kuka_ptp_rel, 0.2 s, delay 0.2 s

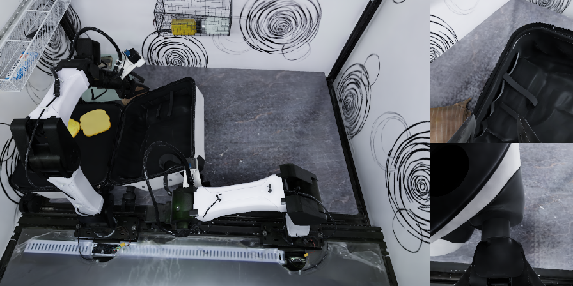R joints 93 102 79 -73 46 87, 105 6 166, 73 -3 -68, 8 -99 13, 42. L joints 3 101 91 -48 46 47, 427 212 249, 41 -70 -59, -85 -53 4, 45. Camera -176 -43 894, 51 0 -86, 3 -100 2

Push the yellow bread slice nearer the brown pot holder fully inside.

R: PTP_REL {A1 0.02, A2 0.00, A3 -0.07, A4 0.08, A5 0.01, A6 0.05}
R: GRIP(36.1)
L: PTP_REL {A1 -0.16, A2 -0.03, A3 0.04, A4 0.19, A5 -0.08, A6 -0.19}
L: GRIP(43.8)
